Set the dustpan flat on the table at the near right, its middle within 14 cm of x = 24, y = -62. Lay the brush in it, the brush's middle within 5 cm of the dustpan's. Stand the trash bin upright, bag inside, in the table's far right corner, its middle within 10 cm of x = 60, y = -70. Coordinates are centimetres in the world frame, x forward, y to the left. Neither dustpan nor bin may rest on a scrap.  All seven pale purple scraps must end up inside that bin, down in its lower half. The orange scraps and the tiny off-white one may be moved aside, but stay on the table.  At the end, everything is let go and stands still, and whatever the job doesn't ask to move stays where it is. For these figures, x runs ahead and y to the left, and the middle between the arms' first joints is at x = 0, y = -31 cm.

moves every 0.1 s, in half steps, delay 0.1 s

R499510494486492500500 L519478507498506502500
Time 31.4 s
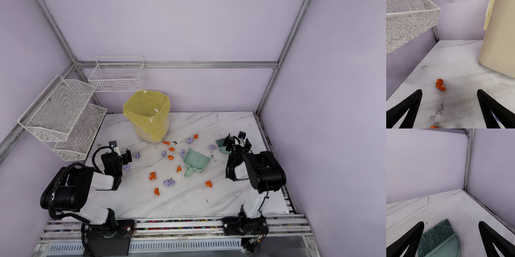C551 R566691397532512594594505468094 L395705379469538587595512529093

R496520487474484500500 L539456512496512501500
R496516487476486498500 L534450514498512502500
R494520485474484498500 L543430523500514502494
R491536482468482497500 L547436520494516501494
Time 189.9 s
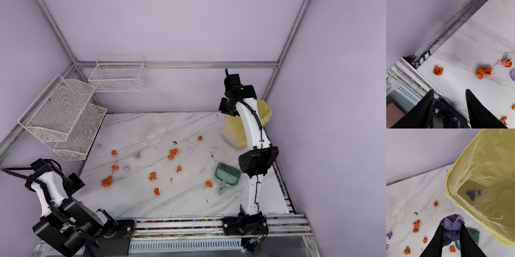C551 R549651409506586551596509473023 L367697320486598513565499576052

R539470506508482501500
R538484518508482503500
R542514529502482502500
R550524540501482504500
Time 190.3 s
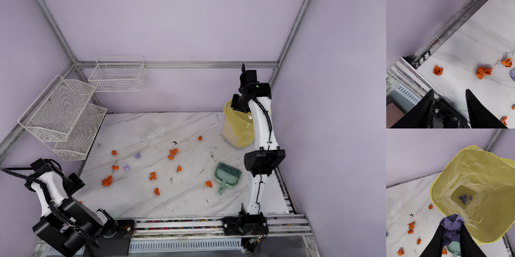C551 R559648410504585553597510478023 L367697320486598513565499576052

R540524541502486502500
R532540542499486504500
R524550542497484504500
R525560549497484506500
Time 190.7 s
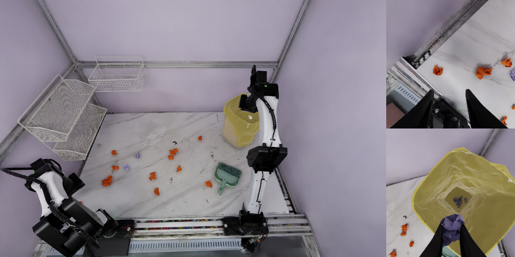C551 R568653414503586551597509479023 L367697320486598513565499576052

R521554546499486504500
R519560544497488504500
R510564540497486504500
R508580540493486505500
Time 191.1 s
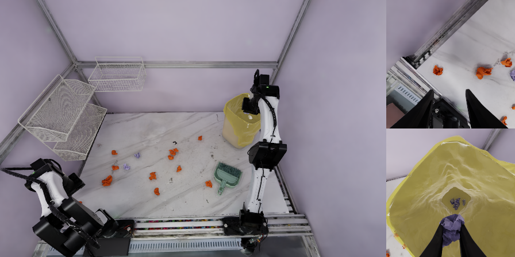C551 R574661418501588547598509481023 L367697320486598513565499576052

R503572535493488505500
R497582530491490505500
R496584524491490505500
R493594521489490504500
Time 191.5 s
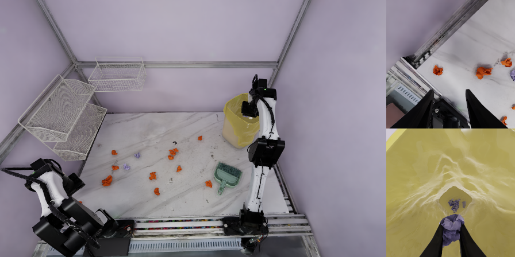C551 R575673420499591540598508484023 L367697320486598513565499576052

R493576521493490505500
R491582519493492505500
R490588515491492507500
R488600512489492506500
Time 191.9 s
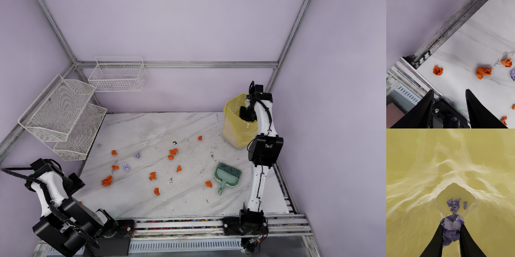C551 R575685420498594534599508485023 L367697320486598513565499576052

R488578514493492507500
R488580510493492507500
R486576510493492507500
R487576506493494507500
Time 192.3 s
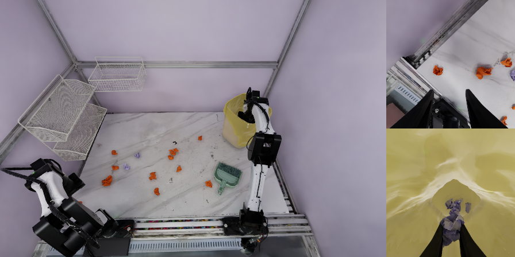C551 R575695421496596529599508486023 L367697320486598513565499576052

R487574506493494507500
R487560504495494507500
R487550504497494508500
R487544504497494508500
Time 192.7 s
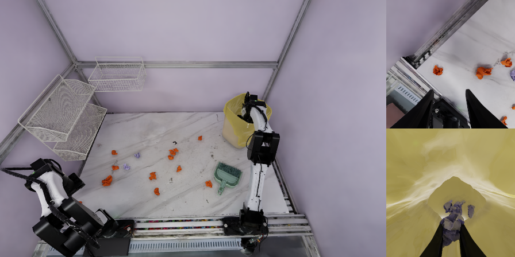C551 R575702421496596526599508487023 L367697320486598513565499576052

R488544502495494507500
R488546500495494507500
R488546498495496507500
R488544498495496507500
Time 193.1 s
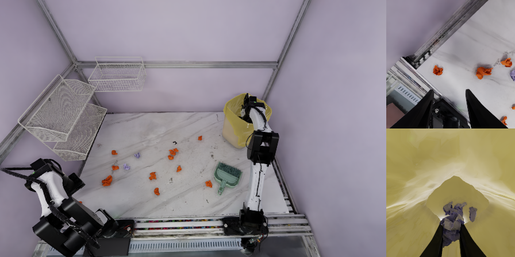C551 R575705421495597525599508487023 L367697320486598513565499576052

R488542498495496507500
R488540498495496507500
R488536498495496507500
R488532498497496508500
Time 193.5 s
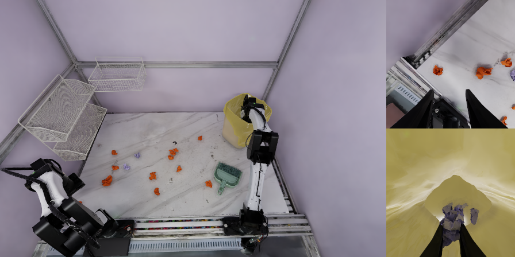C551 R574707421495597524599509487023 L367697320486598513565499576052

R490528498497496508500
R490526498497496508500
R490526498497496506500
R490524496497496506500
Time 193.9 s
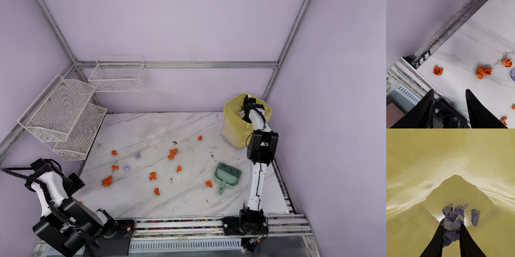C551 R574709421493597524599510488023 L367697320486598513565499576052

R492516497
R494506499
hold
hold
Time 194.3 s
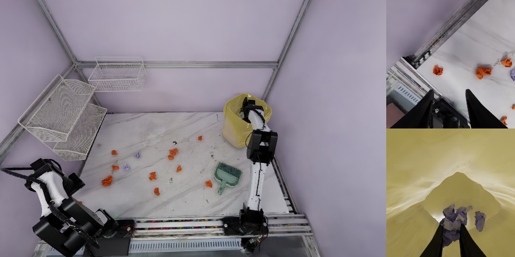C551 R573711420491597522599512489023 L367697320486598513565499576052

hold
hold
R500498500500500500516
R500498500500500500516
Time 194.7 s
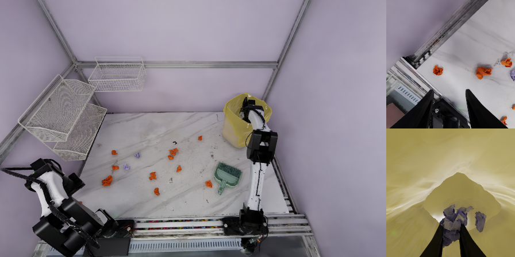C551 R573711420491597523599512489029 L367697320486598513565499576052

R500498500500500500509
hold
hold
hold
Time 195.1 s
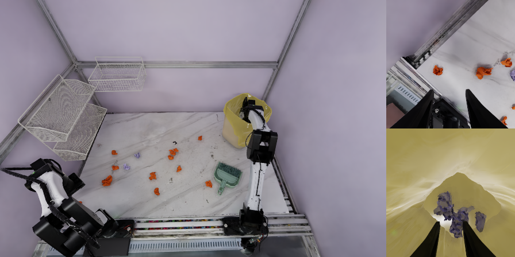C551 R573711420491597523599512489038 L367697320486598513565499576052

R501466504504500499500
R501436508511500498500
R502396512517498497500
R504366515523496496500
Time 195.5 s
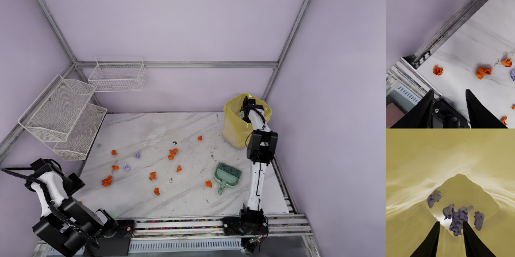C551 R573708421491597524599512490038 L367697320486598513565499576052

R504334513531494497500
R503360507525496498500
R504348503529494499500
R498338498532490501500
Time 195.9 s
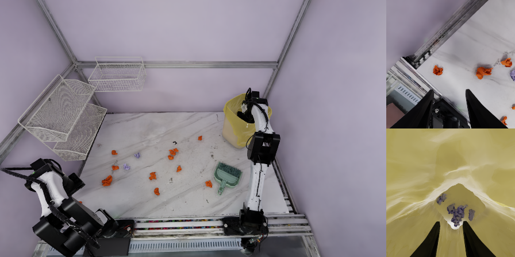C551 R574691425491593535599512493038 L367697320486598513565499576052

R491322494536486502500
R489352490530490503508
R470346483532486503508
R452350472532482503500
